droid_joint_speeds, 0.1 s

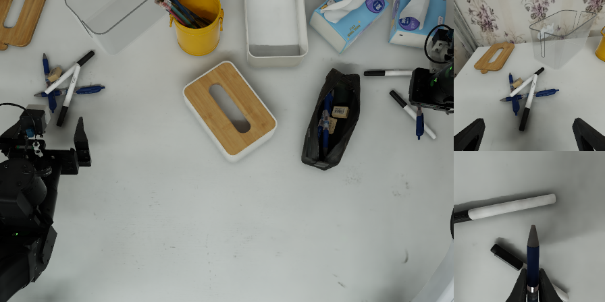R joints -13 131 107 -58 -1 -3, 460 -403 38, 13 -2 -99, -16 -99 -1, 10. L joints -2 85 22 42 -5 6, 383 304 107, 93 5 -37, 0 -99 -13, 89. Camera 153 6 868, 23 -2 -97, 0 -100 2

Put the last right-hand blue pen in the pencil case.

[0.18, -0.12, 0.14, -0.24, 0.08, 0.44, 0.95, 0.00, 0.00, 0.00, 0.00, 0.00, 0.00, 0.00]
